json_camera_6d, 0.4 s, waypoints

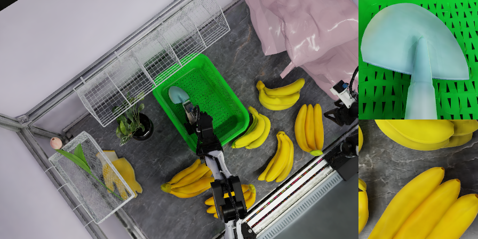R 559 -37 1410, -50 -4 86, 71 -59 39, 67. L 39 -34 1583, -40 -61 68, 87 -50 7, 18. Camera 1587, 0 -14 -99
{"right": {"position": [0.559, -0.037, 1.410], "rotation": [-0.494, -0.806, -0.327, 0.708, -0.591, 0.387], "gripper": 0.067}, "left": {"position": [0.039, -0.034, 1.583], "rotation": [-0.298, -0.616, -0.729, 0.865, -0.497, 0.067], "gripper": 0.018}}

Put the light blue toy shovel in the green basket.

{"right": {"position": [0.560, -0.037, 1.411], "rotation": [-0.496, -0.807, -0.319, 0.706, -0.589, 0.393], "gripper": 0.068}, "left": {"position": [0.038, -0.035, 1.581], "rotation": [-0.293, -0.618, -0.730, 0.868, -0.492, 0.069], "gripper": 0.000}}
